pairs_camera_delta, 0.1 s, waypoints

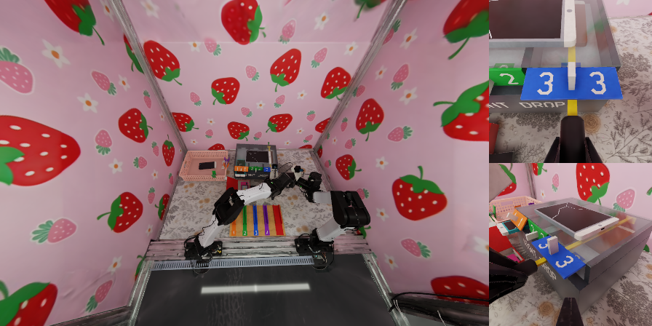R 267 74 906, -73 -42 54, 67 -57 48, 0. L 178 99 908, 5 -26 97, 100 5 -4, 20. Camera 893, 0 -63 -77

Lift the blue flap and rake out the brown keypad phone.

R: position x=+0 y=+0 z=+0 rotation rx=+0.3 ry=+0.1 rz=-0.1 | L: position x=-1 y=+8 z=+11 rotation rx=-0.7 ry=-1.6 rz=+0.6 grip=-20
